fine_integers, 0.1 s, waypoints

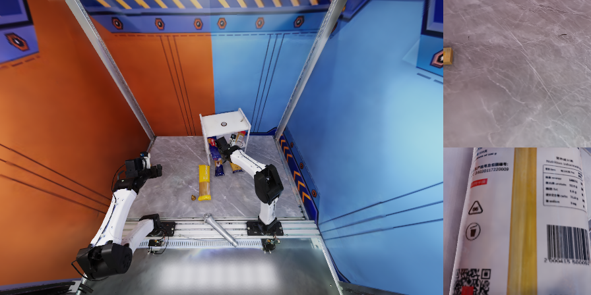R 441 -134 184, 71 -24 -67, -33 -94 -1, 83. L 284 345 211, 72 10 -69, 14 -99 0, 87. Camera -127 -67 890, 65 0 -76, -1 -100 -1
44130,-13429,18400,27190,-4724,12197,8330,28391,34537,21100,-28297,-2042,-12169,8732

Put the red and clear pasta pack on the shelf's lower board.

43774,-13700,17814,27113,-4618,11979,7885,28381,34545,21090,-28339,-1926,-12136,8740
